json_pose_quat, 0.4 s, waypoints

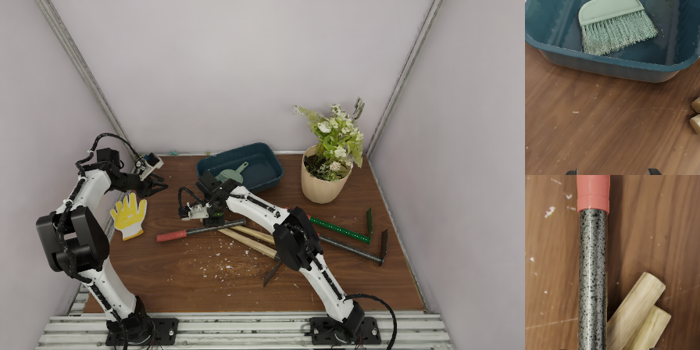R 334 141 89, 11 45 -89, 97 17 20, 40. L 442 306 172, 44 -62 -65, -81 -58 1, 35. Camera -127 -70 883, 65 1 -76, 0 -100 -1
{"right": {"position": [0.334, 0.141, 0.089], "rotation": [0.102, -0.609, -0.757, -0.214], "gripper": 0.040}, "left": {"position": [0.442, 0.306, 0.172], "rotation": [0.197, 0.808, -0.414, 0.371], "gripper": 0.035}}

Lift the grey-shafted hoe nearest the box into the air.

{"right": {"position": [0.327, 0.145, 0.078], "rotation": [0.116, -0.611, -0.758, -0.196]}, "left": {"position": [0.441, 0.306, 0.172], "gripper": 0.036}}
